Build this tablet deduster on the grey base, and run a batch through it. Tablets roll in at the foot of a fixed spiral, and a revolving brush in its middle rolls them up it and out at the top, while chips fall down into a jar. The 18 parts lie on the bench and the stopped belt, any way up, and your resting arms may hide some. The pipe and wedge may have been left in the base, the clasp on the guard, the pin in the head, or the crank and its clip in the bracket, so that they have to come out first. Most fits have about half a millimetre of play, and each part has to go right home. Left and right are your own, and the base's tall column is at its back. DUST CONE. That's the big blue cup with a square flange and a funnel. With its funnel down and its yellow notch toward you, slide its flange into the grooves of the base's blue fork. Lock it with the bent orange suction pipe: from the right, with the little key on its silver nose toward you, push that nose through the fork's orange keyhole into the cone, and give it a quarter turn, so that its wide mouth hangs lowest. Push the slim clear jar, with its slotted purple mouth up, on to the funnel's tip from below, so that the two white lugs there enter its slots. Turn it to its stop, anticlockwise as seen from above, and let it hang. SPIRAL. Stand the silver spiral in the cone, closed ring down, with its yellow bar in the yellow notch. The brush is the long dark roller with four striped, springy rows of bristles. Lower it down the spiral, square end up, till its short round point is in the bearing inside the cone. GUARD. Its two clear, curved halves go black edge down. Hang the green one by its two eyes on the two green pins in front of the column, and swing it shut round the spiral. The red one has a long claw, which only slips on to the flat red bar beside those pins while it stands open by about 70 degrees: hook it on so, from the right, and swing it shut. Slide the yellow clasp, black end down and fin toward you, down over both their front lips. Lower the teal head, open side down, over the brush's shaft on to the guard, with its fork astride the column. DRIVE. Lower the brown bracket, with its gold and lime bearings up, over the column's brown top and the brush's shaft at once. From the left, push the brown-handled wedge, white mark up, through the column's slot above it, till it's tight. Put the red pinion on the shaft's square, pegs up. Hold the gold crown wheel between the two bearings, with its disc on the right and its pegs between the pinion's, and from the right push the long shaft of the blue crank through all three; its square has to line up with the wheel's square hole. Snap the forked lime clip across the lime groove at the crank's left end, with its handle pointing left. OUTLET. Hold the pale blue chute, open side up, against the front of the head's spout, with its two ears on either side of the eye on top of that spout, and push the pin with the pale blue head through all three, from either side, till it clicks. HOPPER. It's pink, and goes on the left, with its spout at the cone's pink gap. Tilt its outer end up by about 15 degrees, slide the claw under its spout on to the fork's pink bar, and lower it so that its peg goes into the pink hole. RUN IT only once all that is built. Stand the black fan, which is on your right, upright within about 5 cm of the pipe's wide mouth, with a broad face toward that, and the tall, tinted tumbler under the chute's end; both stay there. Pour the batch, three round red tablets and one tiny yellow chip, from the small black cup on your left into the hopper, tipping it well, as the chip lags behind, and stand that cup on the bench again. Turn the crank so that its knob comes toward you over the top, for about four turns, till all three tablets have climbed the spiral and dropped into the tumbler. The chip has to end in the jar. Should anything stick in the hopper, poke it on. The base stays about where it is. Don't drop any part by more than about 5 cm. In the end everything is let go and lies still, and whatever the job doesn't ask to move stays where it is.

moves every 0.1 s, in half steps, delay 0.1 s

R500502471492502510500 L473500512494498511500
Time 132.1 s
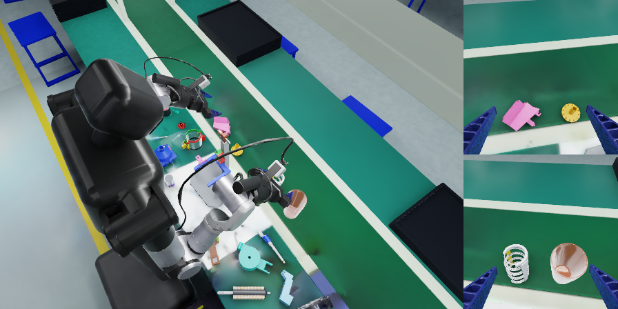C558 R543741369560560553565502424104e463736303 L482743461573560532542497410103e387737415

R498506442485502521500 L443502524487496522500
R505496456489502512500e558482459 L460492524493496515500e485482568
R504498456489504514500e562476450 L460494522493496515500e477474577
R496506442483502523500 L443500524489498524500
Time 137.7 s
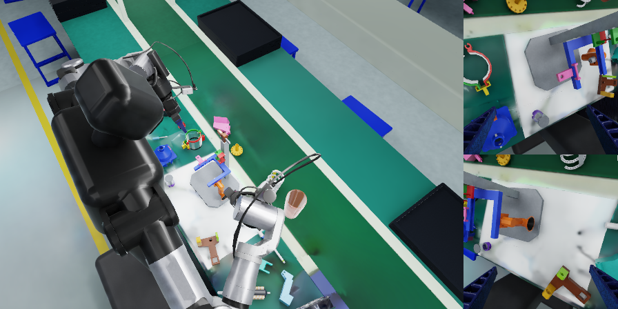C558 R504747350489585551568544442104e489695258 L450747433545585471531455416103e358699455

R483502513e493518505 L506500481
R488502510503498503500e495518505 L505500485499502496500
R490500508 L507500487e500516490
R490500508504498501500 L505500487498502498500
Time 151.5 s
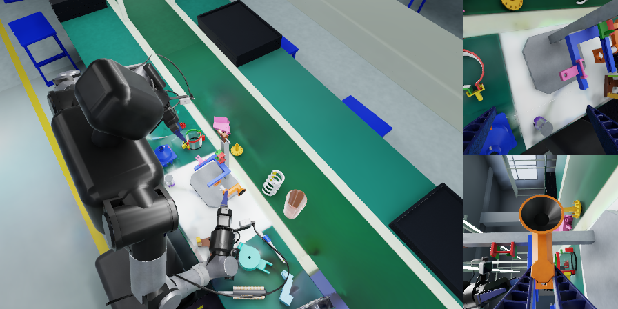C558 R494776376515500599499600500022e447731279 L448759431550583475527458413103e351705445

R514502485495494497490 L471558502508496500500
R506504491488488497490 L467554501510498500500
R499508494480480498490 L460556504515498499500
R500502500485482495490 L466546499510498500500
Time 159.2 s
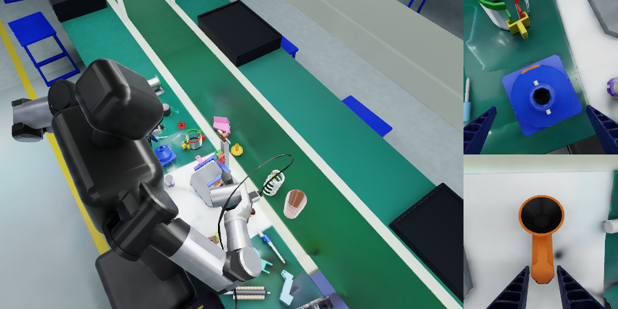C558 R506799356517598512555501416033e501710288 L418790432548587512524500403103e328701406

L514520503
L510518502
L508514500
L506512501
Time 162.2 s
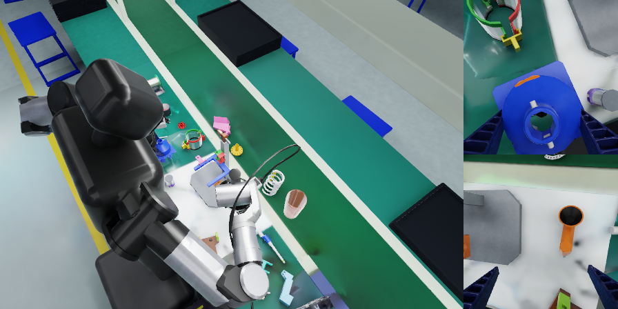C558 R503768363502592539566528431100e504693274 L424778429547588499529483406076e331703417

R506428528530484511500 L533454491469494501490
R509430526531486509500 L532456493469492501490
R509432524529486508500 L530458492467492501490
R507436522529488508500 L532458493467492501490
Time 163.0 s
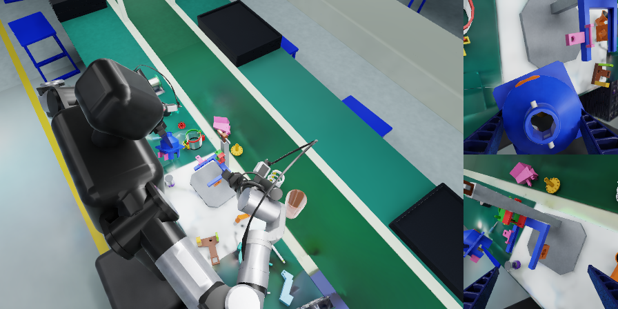C558 R502738374478562576573561471100e497685262 L437759422546578457541438433076e343706437

R503446513534494503500e469536481 L533458489465490501490
R502450511533496501500e463548484 L532458486465490501490
R500450510535498499500 L531458488465490503490
R499454506535500499500 L532458486465490503490
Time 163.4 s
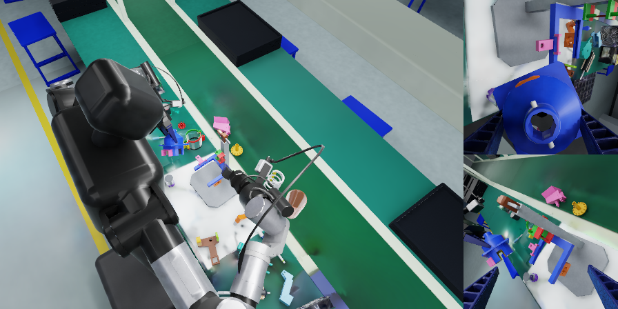C558 R501728376475543587574566489100e491692259 L442751419549567443545425451076e349709440

R499456504535502499500 L530460484465490501490
R497456503535502497500 L530458484465492501490
R498458502535502497500 L530458484463492502490
R498458502535502497500 L532458486463490502490
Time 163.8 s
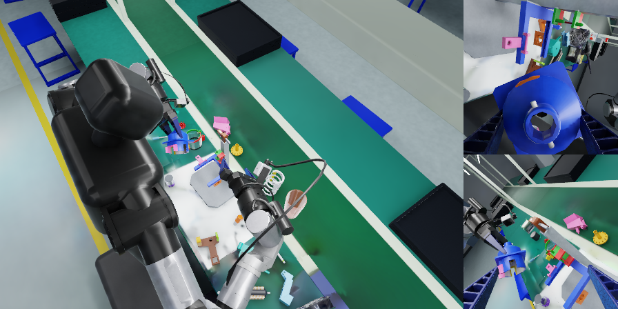C558 R500717378475516596576565509100e480704259 L449741415553548430549416479076e354713442

R498458502537504498500 L530460484465490503490
R496458501537502498500 L530460486465492503490
R496460501535502497500 L529460488464490504490
R498460502535502497500 L529464490466490507490
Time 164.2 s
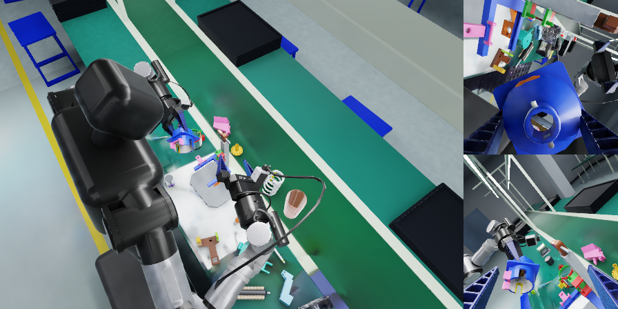C558 R498708378476490597578558525100e471716264 L455732412556531423553415504076e359716441

R497460503535502497500e456562550 L527464489466490507490
R494466529525502499500e474552556 L528464492465490509490
R490472555512502501500 L526466493467490509490
R489482539 L517480498480494506490
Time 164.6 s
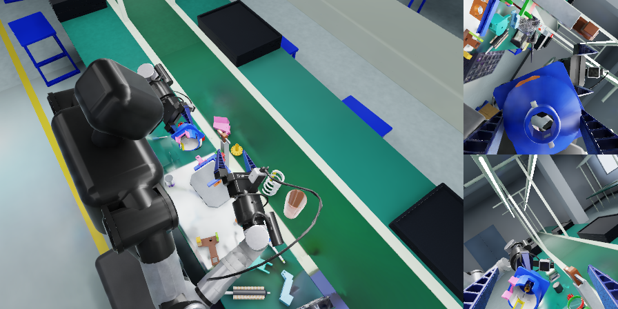C558 R497702384477477595578554532100e467724271 L460726411560518422557422526076e361718440

R494494511 L515482497480494506490
Re491510512 L521474496473490511490
Re491512514 L525470497468490514490
L523470497468490516490e507514485
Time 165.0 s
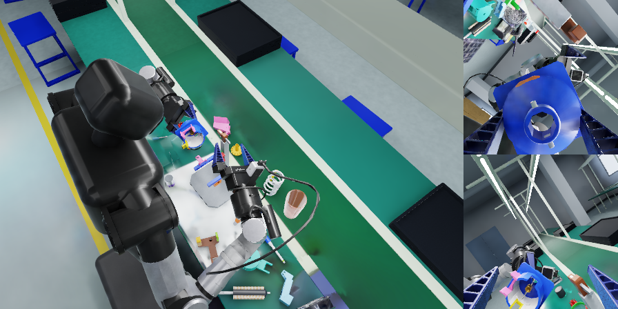C558 R496701385477476594578554533100e467725274 L464720411564507423561435545076e362720438

L525472499468490516490
L522472501470490516490
L522474501469490518490
L520472500469492518490
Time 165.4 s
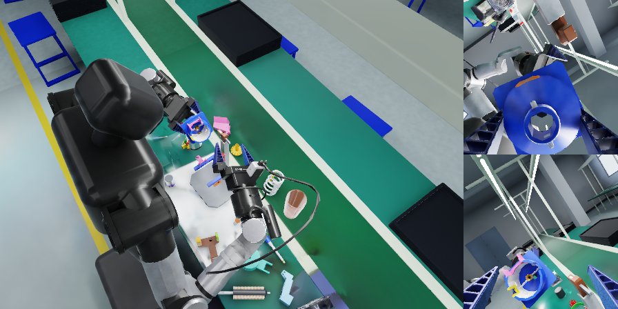C558 R496701385477476594578553533100e467726274 L469715411569500427564453561076e362722437

L521472498468492516490
Re494508511 L521474498470490516490
Re493508513 L526476491472490516490
L530474484472492514490
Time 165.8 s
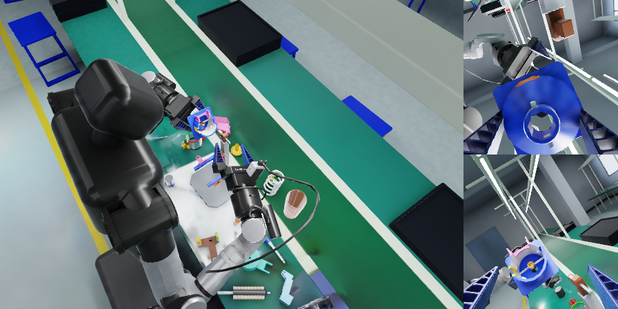C558 R496701385477476594578553533100e466727275 L474710411574493433564476573076e362722436

L540476468479496510490
L546480457486498507490
L537480461491498504490
L530486466494498501490
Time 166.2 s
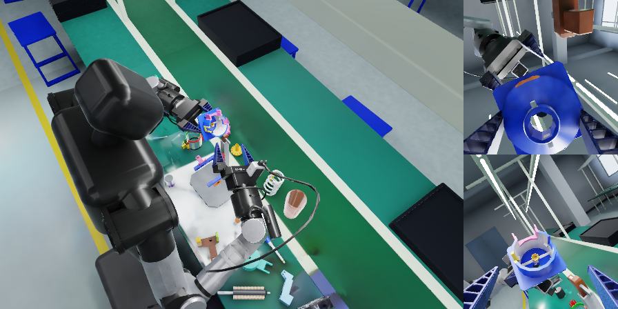C558 R496701385477476594578553533100e466727275 L483706404577491437562490578076e366724436

L527488469496500501490
L522490472
L519492480498500500490e518510494
L514494483e514510491
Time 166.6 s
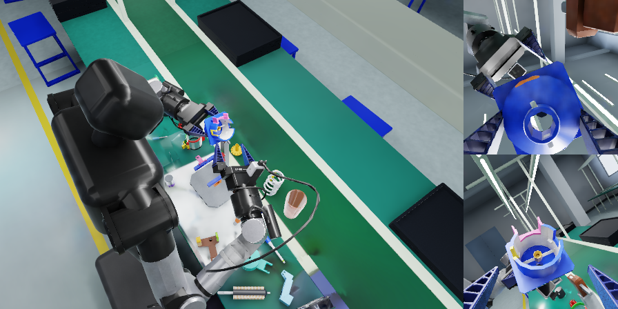C558 R496701385477476594578553533100e466727276 L487705400577491437562492578076e369725436

L511492486
Re496506509 L509492488498500500490
Re496506509 L508494490
L508494490
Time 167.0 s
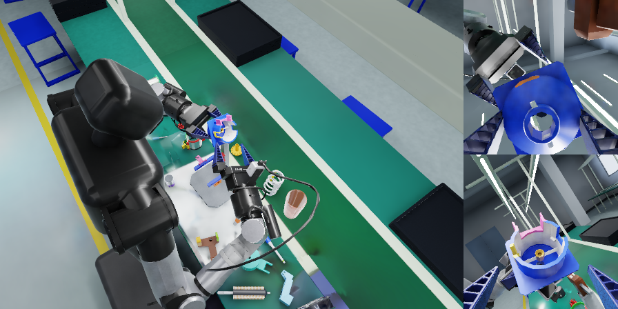C558 R496701385477476594578553532100e465727276 L490705398577490438562493578076e371726435

L508494492
L508496492498500500490
L506496493
L503498495
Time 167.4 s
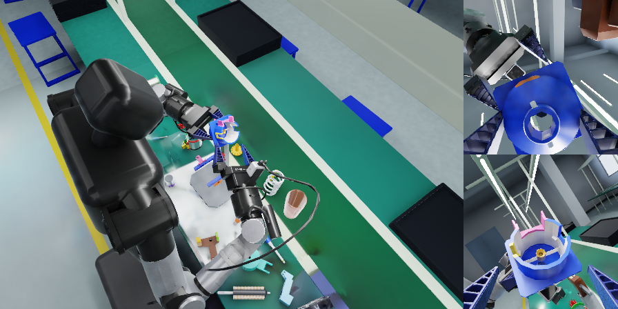C558 R496701385477476594578553533100e465728276 L491704397577490438562494578076e372726436

hold
hold
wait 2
R496494518
R491490531
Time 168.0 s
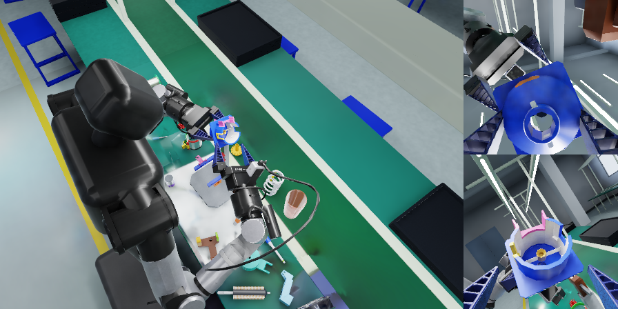C558 R496701387477476595578554532100e466728278 L491704396577489438562494578076e372726435

R487490532
R490494526
R493494523
R494494517
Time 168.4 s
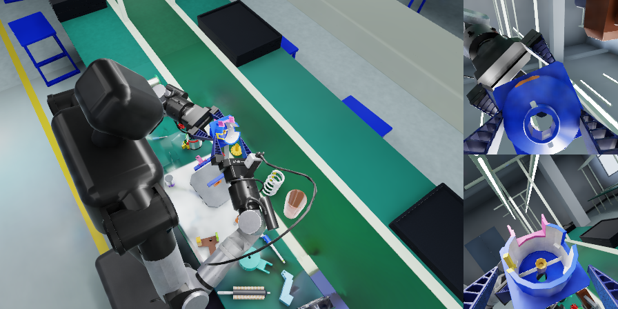C558 R494700392477476594578553532100e467729280 L491704396577489438562494578076e372727435

R495496513
R495496511
R495496511
R495498511500500498500
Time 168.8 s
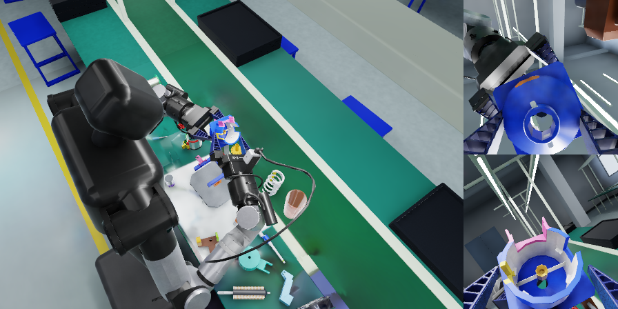C558 R494699395477476594578553532100e468729281 L491704396577489438562494578076e372727435

R495498511
R498498508
R499498504500500500461
R500500502500500500461
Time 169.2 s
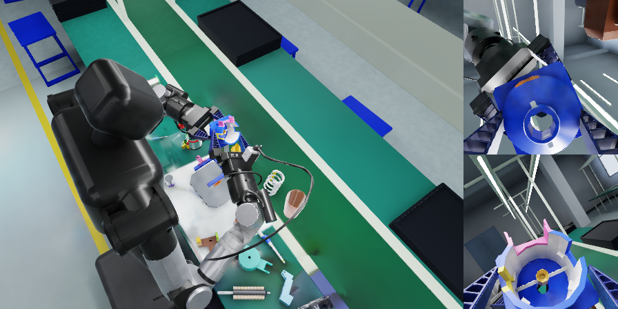C558 R493698396477476594579553532087e469729282 L491704396577489438562494578076e372727435

R500500500500500500475
R500502500500500500486
R500502500500500500486
R500500500500500500486
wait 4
L500498500500500500514
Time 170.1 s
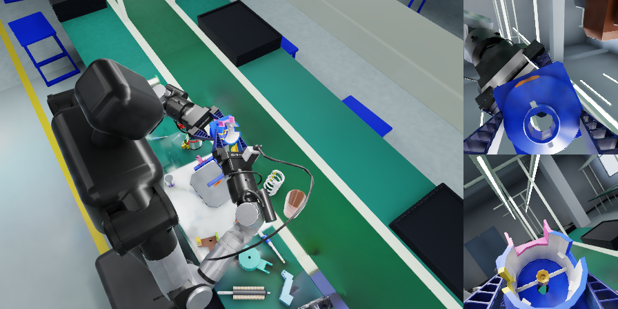C558 R493698396477476594579552533076e469729282 L491704396578489438562494578077e372727435

L500498500500500500512
L500500502500500500509
hold
L500504502
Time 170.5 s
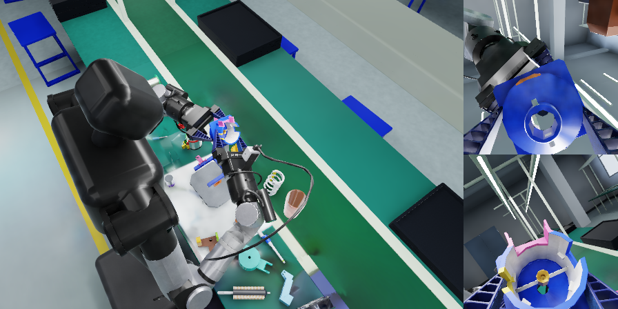C558 R493698396477476594579552533076e469729282 L491703396577489437562494578086e372727435

hold
hold
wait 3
L490502510
L477504520
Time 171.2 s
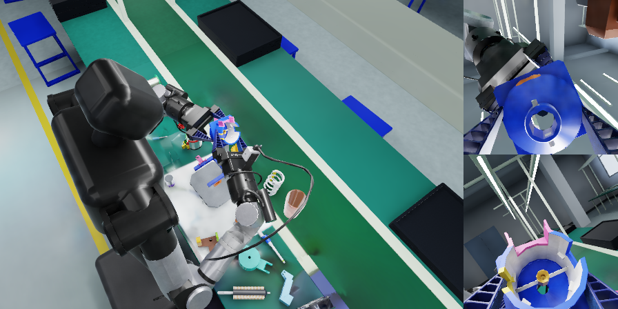C558 R493698396477476594579552532076e469729282 L490704397577489438562494578086e371726435

L465506529
L458506534
L456516533503500505516
L455524529508502510516
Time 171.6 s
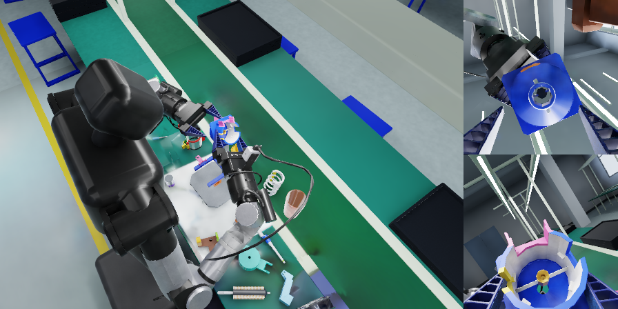C558 R493698396477476594579552532076e468729281 L481707404577492437562494578097e363723435

R482526496494500490490 L457534517513506515510
R465552490486498481490 L462542506517508518500
R463550490487496483490 L471536502515506516500
R463548490488496481490 L469536501515506516500
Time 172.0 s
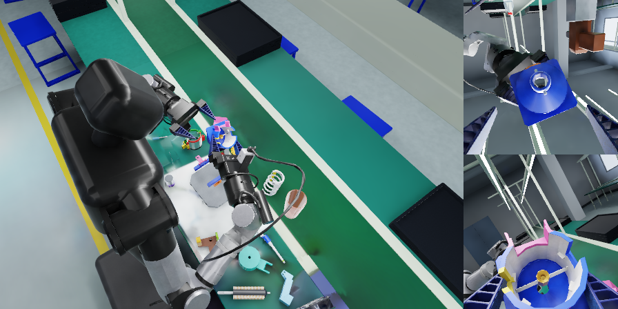C558 R489706395474485595583547530076e467728278 L475714406575506434566493575102e358717439

R459556489484496478490 L465540503517508518500
R461548489488496481490 L471536502515508516500
R461548489488498481490e475498484 L471536502515508516500
R459556489484498478490 L465542503517508518500
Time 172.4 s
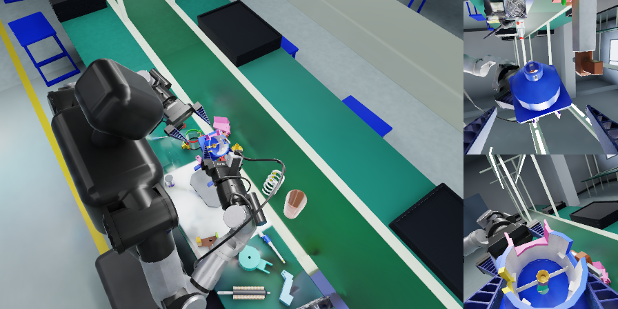C558 R482717393472499596589537526076e464726274 L469722407570522432570493571102e354711443

R463544492488496481490 L469536501515506516500
R463546490488496481490 L469534501515506518500
R459554489486496479490 L467540503516508520500
R461548489487496483490 L471536502513508515500e495482511
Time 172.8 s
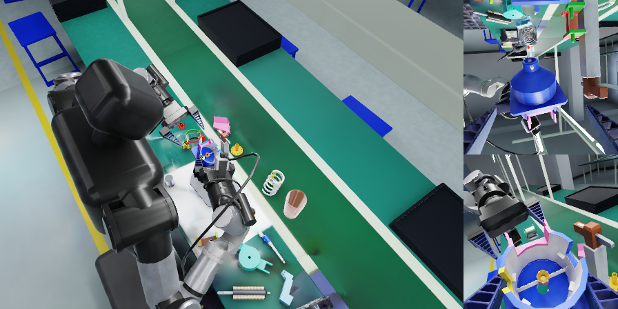C558 R475728391471513595593525525076e459725270 L462730408563539433574494567102e352704447

R461546489488498481490e470498489 L469536499513508515500e496484507
R459554489486498479490e466498488 L465540501517508518500
R461544491489496483490 L469534501515508516500
R463544492487496483490 L469536499513508517500
